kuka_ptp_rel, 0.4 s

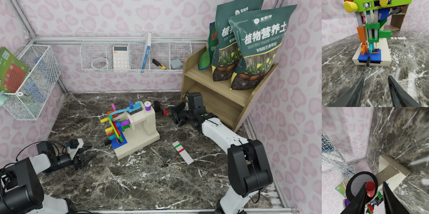R joints 17 95 67 -7 -26 83, 430 -95 178, 57 63 -53, -48 -26 -83, 32. L joints 29 85 32 -23 71 76, 272 270 93, 52 -80 -31, -84 -54 0, 49. Camera -122 -55 879, 64 0 -77, -1 -100 -1

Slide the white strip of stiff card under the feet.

R: PTP_REL {A1 0.06, A2 0.03, A3 0.13, A4 -0.14, A5 -0.13, A6 0.25}
L: GRIP(49.7)
